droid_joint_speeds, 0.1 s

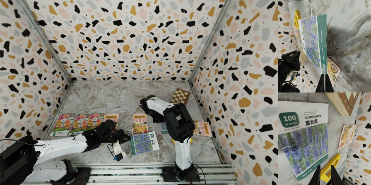R joints 28 118 81 -79 39 37, 302 -263 68, -1 -71 -70, 1 -70 71, 18. L joints -51 81 31 7 22 111, 174 -8 78, 14 -77 -62, -8 61 -78, 2. Camera -57 -59 797, 64 -2 -77, -1 -100 1

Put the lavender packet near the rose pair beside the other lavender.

[0.00, 0.00, 0.00, 0.00, 0.00, 0.00, 0.80, 0.00, 0.07, -0.01, 0.03, -0.01, 0.01, 1.00]
